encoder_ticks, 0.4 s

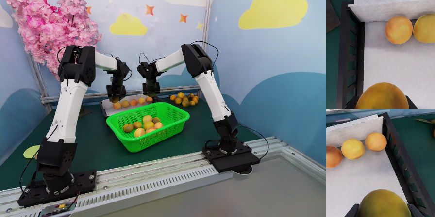R joints 32 124 102 -33 27 31, 506 -94 127, 67 -14 -73, -17 -98 3, 51. L joints -26 128 112 -54 -24 -32, 490 136 119, 48 22 -85, 21 -97 -13, 50. Camera -402 90 432, 88 -26 -40, -28 -96 0
2407,3456,3205,1677,2359,2397,51,1749,3500,3328,1438,1773,1684,50

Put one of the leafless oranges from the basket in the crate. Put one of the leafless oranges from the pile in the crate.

2407,3451,3205,1676,2358,2397,46,1751,3496,3344,1436,1754,1679,44
